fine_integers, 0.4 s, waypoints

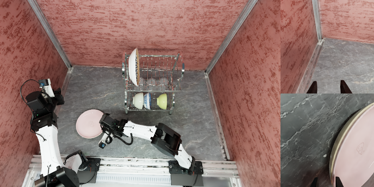R 198 188 48, 17 52 -84, 30 78 55, 22. L 328 435 295, 90 19 -39, 21 -98 0, 30. Camera -81 -11 991, 51 -1 -86, 3 -100 3
19825,18808,4779,5277,28865,8703,2155,32846,43492,29502,-25121,-2706,-16676,3018

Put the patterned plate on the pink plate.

19388,13796,14289,8541,28467,11569,2222,32850,43493,29520,-25118,-2700,-16679,2995
